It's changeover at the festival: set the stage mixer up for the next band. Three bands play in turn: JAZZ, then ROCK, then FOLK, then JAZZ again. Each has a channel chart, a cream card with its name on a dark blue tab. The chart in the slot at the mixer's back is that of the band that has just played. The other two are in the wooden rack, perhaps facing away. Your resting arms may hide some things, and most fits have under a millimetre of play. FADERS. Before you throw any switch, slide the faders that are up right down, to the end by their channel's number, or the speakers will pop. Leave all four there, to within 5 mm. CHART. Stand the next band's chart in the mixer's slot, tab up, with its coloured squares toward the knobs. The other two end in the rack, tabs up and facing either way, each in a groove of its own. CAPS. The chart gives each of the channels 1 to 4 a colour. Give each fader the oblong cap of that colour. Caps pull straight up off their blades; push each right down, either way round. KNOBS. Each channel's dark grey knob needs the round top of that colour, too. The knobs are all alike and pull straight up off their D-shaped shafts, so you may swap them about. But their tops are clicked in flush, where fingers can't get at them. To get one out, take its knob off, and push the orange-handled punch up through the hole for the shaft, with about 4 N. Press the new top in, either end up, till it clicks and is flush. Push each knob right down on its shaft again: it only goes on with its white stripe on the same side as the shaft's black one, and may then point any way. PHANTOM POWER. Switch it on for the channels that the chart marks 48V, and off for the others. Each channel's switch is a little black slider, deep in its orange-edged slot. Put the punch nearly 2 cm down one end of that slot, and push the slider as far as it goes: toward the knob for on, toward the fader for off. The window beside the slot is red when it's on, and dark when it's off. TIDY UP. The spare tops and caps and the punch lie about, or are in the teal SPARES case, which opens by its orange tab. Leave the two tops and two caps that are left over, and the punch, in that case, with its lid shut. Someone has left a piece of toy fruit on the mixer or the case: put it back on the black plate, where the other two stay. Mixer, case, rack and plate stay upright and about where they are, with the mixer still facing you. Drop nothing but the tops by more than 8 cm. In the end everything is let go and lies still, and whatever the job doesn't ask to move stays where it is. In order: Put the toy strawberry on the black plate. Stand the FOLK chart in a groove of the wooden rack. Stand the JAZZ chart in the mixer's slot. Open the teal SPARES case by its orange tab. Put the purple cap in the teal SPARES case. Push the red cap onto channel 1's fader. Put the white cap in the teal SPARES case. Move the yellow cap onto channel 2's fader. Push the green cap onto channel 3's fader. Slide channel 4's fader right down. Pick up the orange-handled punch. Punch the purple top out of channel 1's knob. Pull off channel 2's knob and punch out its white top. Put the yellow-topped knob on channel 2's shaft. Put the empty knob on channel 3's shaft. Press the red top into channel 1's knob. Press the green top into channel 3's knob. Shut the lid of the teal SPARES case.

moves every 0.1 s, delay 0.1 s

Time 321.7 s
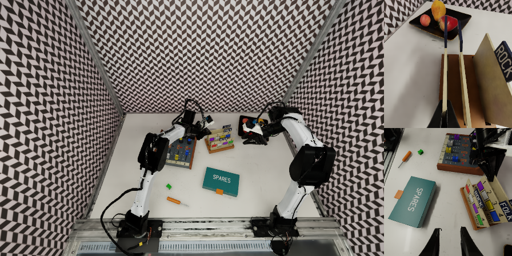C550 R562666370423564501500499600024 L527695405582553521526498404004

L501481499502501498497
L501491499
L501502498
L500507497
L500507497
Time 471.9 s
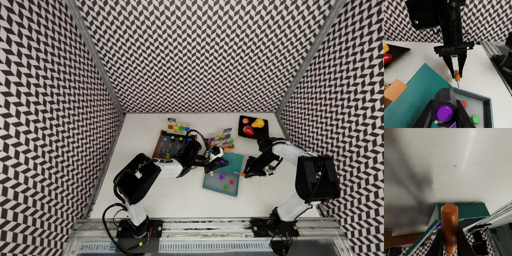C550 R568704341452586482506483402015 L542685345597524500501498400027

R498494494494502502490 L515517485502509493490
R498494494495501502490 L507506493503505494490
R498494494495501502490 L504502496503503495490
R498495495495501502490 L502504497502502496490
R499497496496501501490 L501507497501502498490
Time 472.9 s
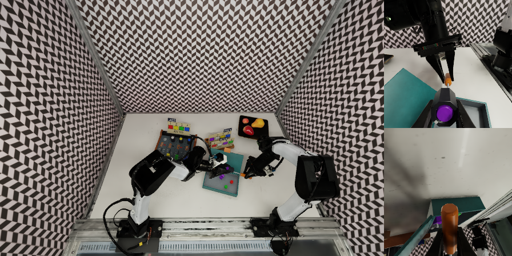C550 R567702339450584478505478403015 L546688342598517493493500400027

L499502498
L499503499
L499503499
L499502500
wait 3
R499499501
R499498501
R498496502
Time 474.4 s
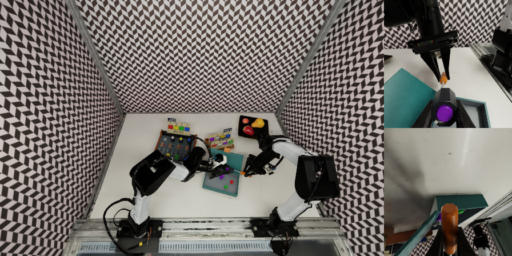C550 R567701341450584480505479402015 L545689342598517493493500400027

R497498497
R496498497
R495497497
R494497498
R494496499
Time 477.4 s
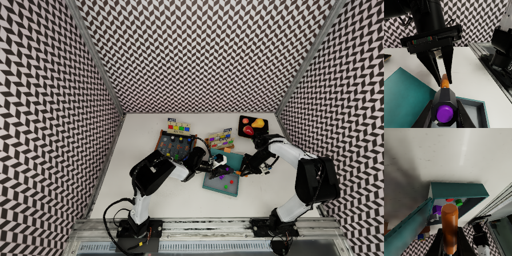C550 R561698340450584479505479402015 L545689341598518492492499400027

R491497500 L501502500500499501490
R489495500500500503490 L501502499
R487495500 L501502499
R485494500500499503490 L502501499
R485493500 L502499500501500500490
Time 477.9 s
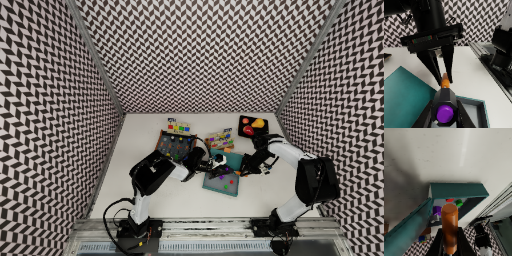C550 R560698340453586479503478403015 L545690341598518492493498400027

R484493500500499503490 L502497501
R487494499 L502497501
R494498499 L502498502
R497499499 L502497502
R498499500 L502497502
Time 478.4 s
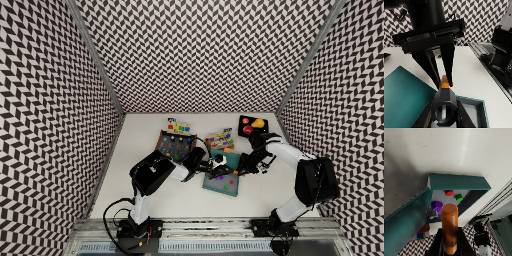C550 R557696340451585479505478403015 L545690341598518492492499400027

R498500500 L502498502
L501498502
L501498501
L501498501
L500498501
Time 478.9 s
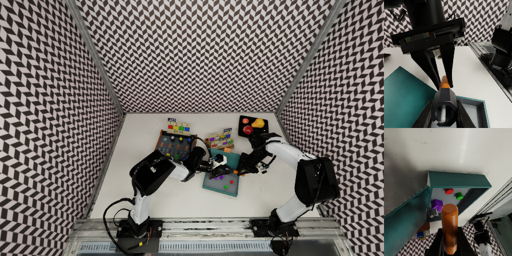C550 R556696340450584479504478403015 L545690341598518492492499400027

L500498501
L500498501
L500498501
L500498501
L500498501
L500498501
L500498501
L500498501
L500498500
hold
L500498500
hold
L500498500
L500498500
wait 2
R504503499
R508505499
R518510498
R527515497
R534519496
R535520496499499498490
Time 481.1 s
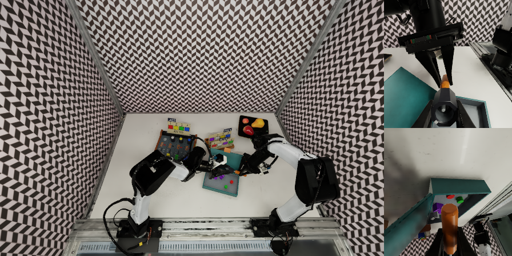C550 R560698340449584480504479402015 L545689342598518493493500400027

R529517496499498498490 L499502499498500501490
R523514496500497498490 L497503498497500502490
R515510496500497498490 L488505501493497508490
R509508495499498498490 L478505505489494513490
R506506495 L461500516488487517490
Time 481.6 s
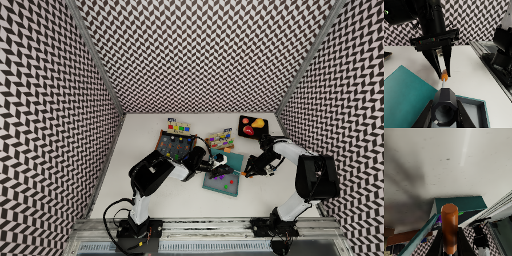C550 R568702340449584480505479402015 L544688342597522494495496400027

R506506495 L446499527488481520490
R506506495 L434504536489476522490
R506505496 L430511537488475524490
R505504497 L429518538487475526490
R504503498 L430519540487475526490
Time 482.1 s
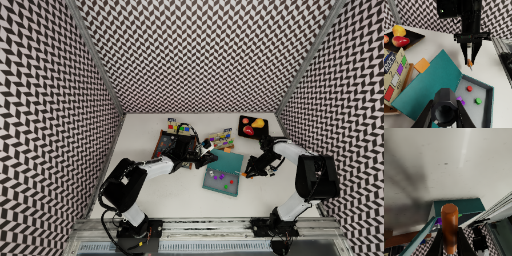C550 R569703340450584479505478403015 L520682358589541520526490404027

R502502498 L431516541487477526490
L430515540487478525490
L429517539486479525490
L428521538485479526490
L429529537482481526490
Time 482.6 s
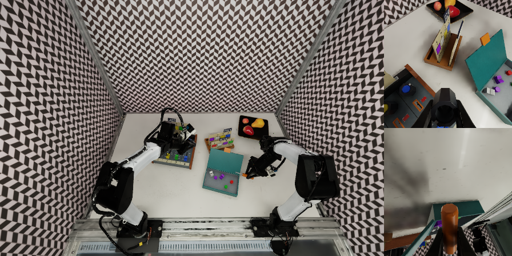C550 R570703339451584478505478403015 L494679379564564541558494419027

L429534536479481526490
L431536538480483524490
L432535541482483522490
L439539532482486520490
L445544524482488518490
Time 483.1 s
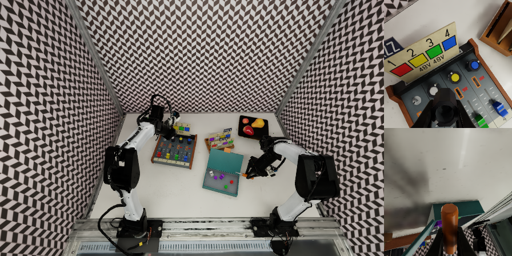C550 R570703339451584478505478403015 L468686400534584542578501437027

L461546509483492514490
L473546501484495510490
L485537494487498506490
L491528494490499504490
L494519495493499502490
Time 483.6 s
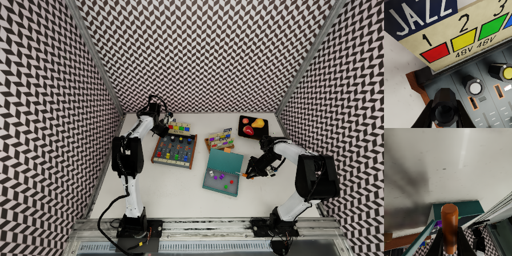C550 R570703339451584478505478403015 L458697404521592533582502442027

L496515496494499501490
L496514497495500501490
L496515496495500501490
L496515496494500501490
L496515496494499501490
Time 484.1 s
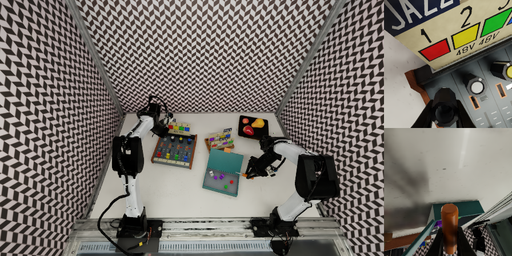C550 R570703339451584478505478403015 L457698404520592532581502442027

L497513496495499501490
L498508496497499500490
L499503498
hold
hold
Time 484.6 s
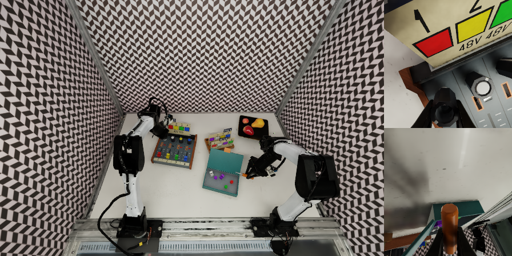C550 R570703339451584478505478403015 L456701403519594529582501443027

L501501499
L501501499
L501501499
L501501499
L501501499
L501501499
L501501499
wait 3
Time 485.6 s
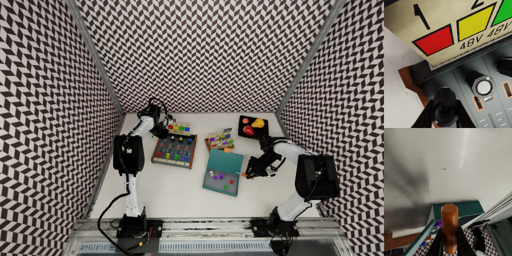C550 R570703339451584478505478403015 L456701403519594528582500443027

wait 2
L500500500
L499500500
L498500500
L498499501
L498498502
L498498502
L498498502
L498498502
L499498502
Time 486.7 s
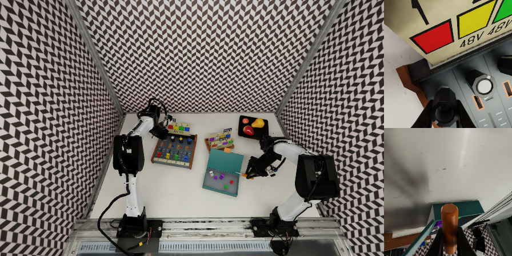C550 R570703339451584478505478403015 L456702402520594528582500443027

L500498501
L500498501
L500498501
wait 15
L500499501
L500500500
L500501500
L500503500499500500490
L500504500
L500505500
L500507499
L501509499498500501490
L501511499
L500514498
L500517497
L500519496497500501490
L500518497497500501490
L500514498498500500490
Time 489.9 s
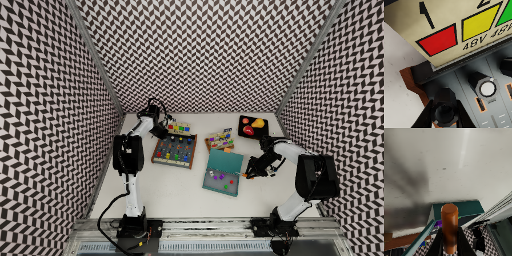C550 R570703339451584478505478403015 L456702403520593530582501443027

L500514498
L501515497
L500515496497500501490
L500515495497500501490
L500515495496500501490
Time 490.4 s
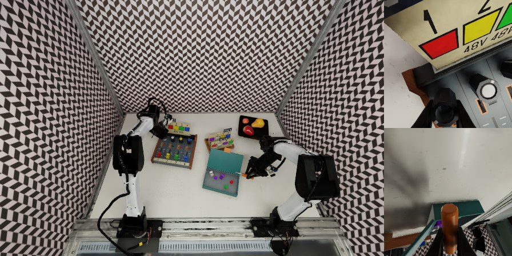C550 R570703339451584478505478403015 L456701404520593531582501443027

L500515495496500501490
L500514495496500501490
L500513495497500501490
L500513495497500501490
L500511496
L500508497498500500490
L501502500500500500490
L501497502501500500490
L501492504503500499490
L502486506504500499490
L502485507504500499490
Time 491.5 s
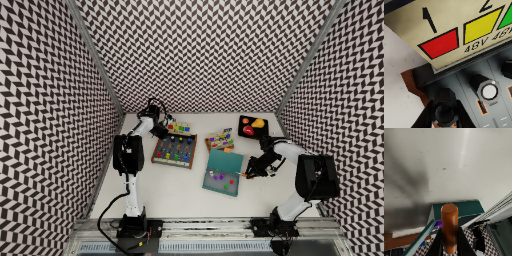C550 R570703339451584478505478403015 L456702404520593531582501443027

L502484507504500499490
L501485505504500499490
L501487503503500499490
L501490500501500500490
L501491497500500500490
L500493496
L500494495498500500490
L500496493
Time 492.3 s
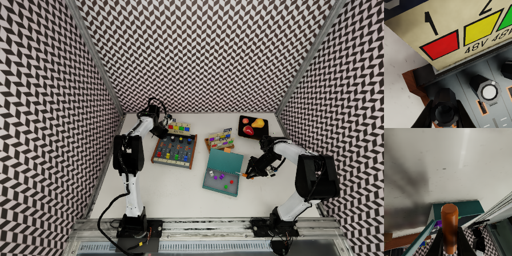C550 R570703339451584478505478403015 L456702404520593531582501443027

L500497493498500501490
L500497495
L500496495
L500496495
L500496496
L500496496
L499496496
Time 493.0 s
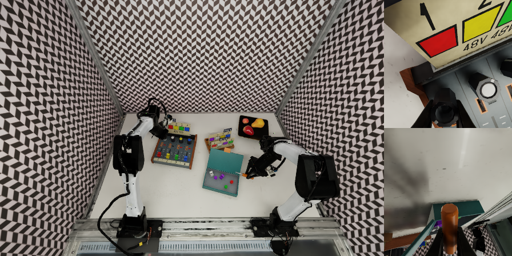C550 R570703339451584478505478403015 L456702403520593530582501443027

L499496498
L499495499
L499495500
L500495501
L500495501
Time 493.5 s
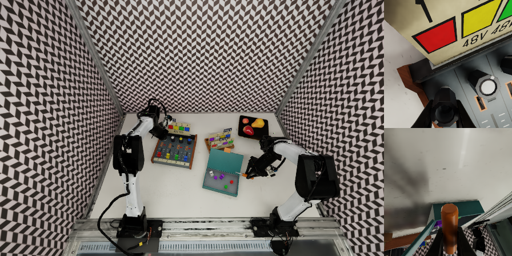C550 R570703339451584478505478403015 L455702402519594528582500443027

L500495501
L500496501
hold
hold
hold
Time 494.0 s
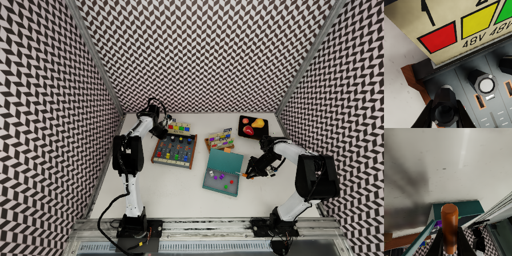C550 R570703339451584478505478403015 L455701402519594529582501443027

hold
hold
L501501500
hold
L501501500
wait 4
L501501500499500500490
L502502500
L502503500
L502504500
L502505500
L502506500498500500490
L502507500
L502508500
L502510499497500500490
L502512499497500500490
L502515499497500500490
L501518498497500500490
L501521497497500500490
L502517500
L502513503499500500490
L501512502
L502512502
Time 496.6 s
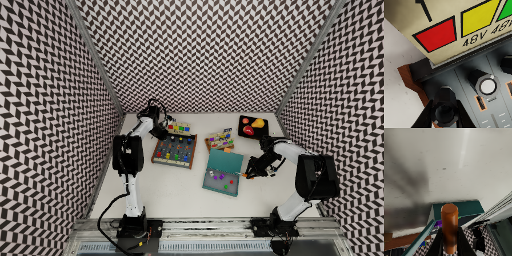C550 R570703339451584478505478403015 L455702402519594529582501443027

L502513501
L501513501
L501513501
L501513500
L501513500
L501511500
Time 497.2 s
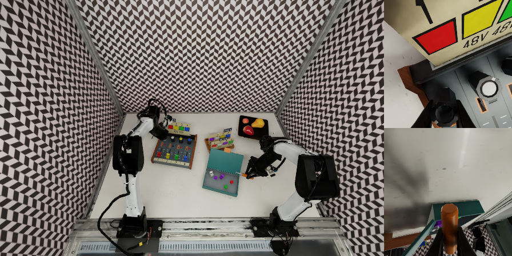C550 R570703339451584478505478403015 L456704403519594529582501443027

L500507500
hold
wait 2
L500501500500500500516
L500501500500500500516
L500501500500500500514
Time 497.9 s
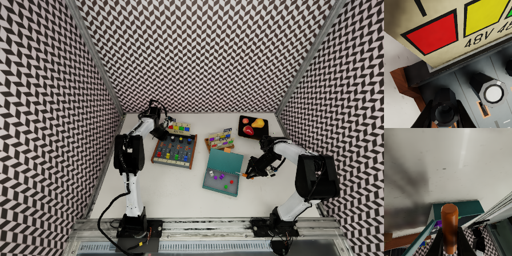C550 R570703339451584478505478403015 L456705403519594528582500443034

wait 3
L498494493498500500500
L497488487496500500500
L500477482494505501500
L504464479493510503500
L520459492496518505500
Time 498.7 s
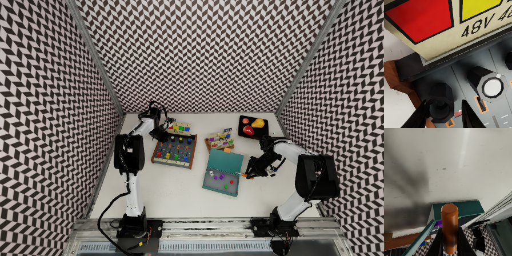C550 R570703339451584478505478403015 L456705400518596523582498442041

L534462502499525506500
L536480499497525506500
L527500488493522507500
L509508483491513506500
L499502488494508504500
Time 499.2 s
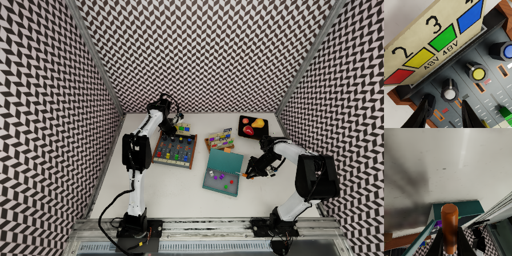C550 R570703339451584478505478403015 L469697400518597515563501423041

L495495495498504502500
L496492498
L496493499
L496493499
L497493500
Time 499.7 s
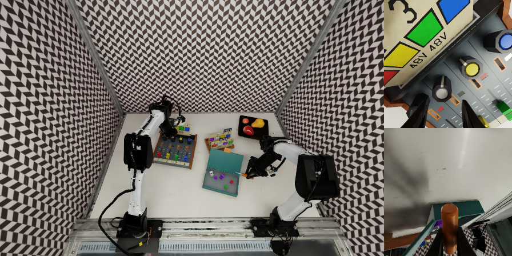C550 R570703339451584478505478403015 L469697399517598513561500421041

L497495500
L498496500
hold
L500498500
L501498501
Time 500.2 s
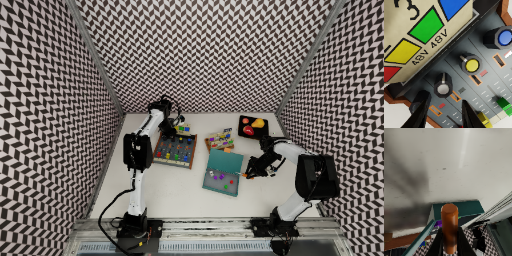C550 R570703339451584478505478403015 L468696399516598512560500420041

L501498501
L501498501
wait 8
L501504502
L501509502500501500500
L501515503
L501519502500502500500
L501523501
L501524499498502500500
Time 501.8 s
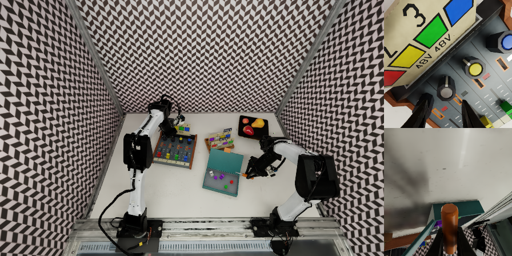C550 R570703339451584478505478403015 L468697400517597515560502420041

L501522500498502500500
L501521499497502500500
L502523498497502500500
L502526497496502501500
L502527496496501501500
